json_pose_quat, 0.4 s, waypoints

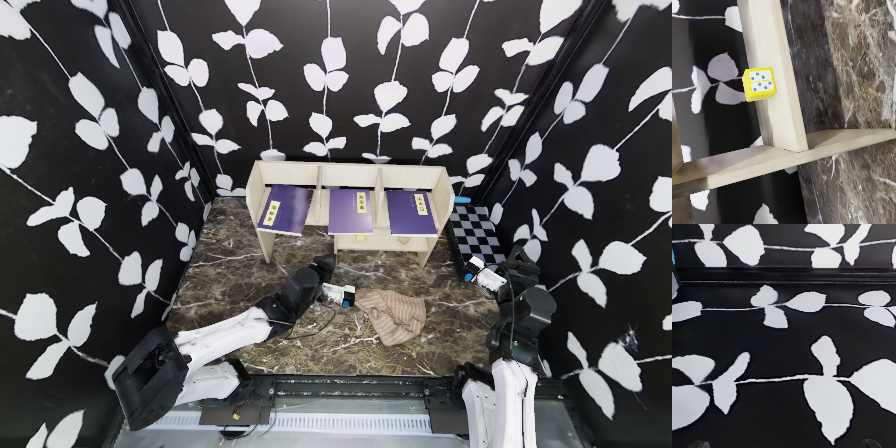R 268 -408 293, 94 -33 -1, 1 -1 100, 69. L 294 62 180, 81 -45 -38, -32 20 -93, 79. Camera -113 52 893, 63 -1 -78, 1 -100 2
{"right": {"position": [0.268, -0.408, 0.293], "rotation": [0.572, 0.582, 0.409, 0.408], "gripper": 0.069}, "left": {"position": [0.294, 0.062, 0.180], "rotation": [0.286, -0.415, 0.719, -0.479], "gripper": 0.079}}

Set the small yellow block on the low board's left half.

{"right": {"position": [0.268, -0.408, 0.294], "rotation": [0.573, 0.581, 0.409, 0.409], "gripper": 0.070}, "left": {"position": [0.291, 0.067, 0.173], "rotation": [0.280, -0.422, 0.721, -0.473], "gripper": 0.080}}
